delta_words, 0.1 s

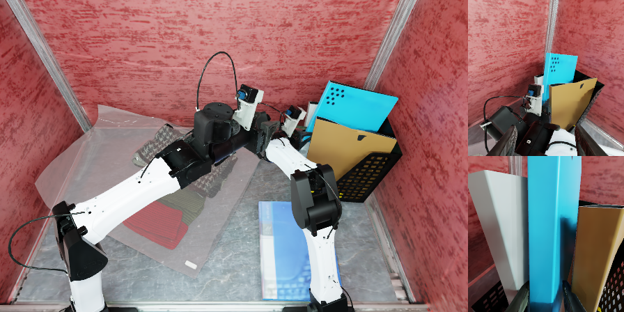R 252 652 641, 93 7 37, 37 -16 -91, 28. L 82 466 500, 72 15 68, 70 -12 -71, 61. Camera 872, 0 77 64, 100 -1 0

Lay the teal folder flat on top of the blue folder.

R left 3 down 9 near 1 tipaway 0 close 3 L tipaway 0 close 1
